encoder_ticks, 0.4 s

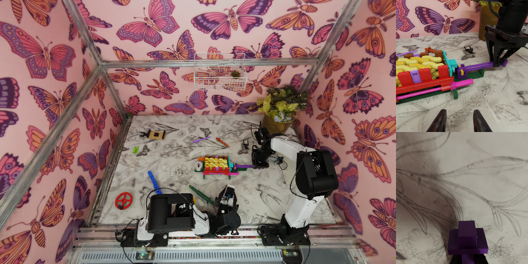R joints 9 105 70 -53 -5 100, 322 -236 41, 0 11 -99, -100 3 0, 12. L joints -86 114 41 49 -64 -22, 177 -77 90, 93 -34 -17, -34 -94 0, 32. Camera -120 61 885, 63 1 -78, -1 -100 -2
2146,3247,2839,1445,1987,3187,12,1067,3350,2518,2608,1315,1802,32

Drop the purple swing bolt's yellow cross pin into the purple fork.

2144,3251,2841,1447,1987,3178,24,1067,3350,2518,2608,1315,1802,31
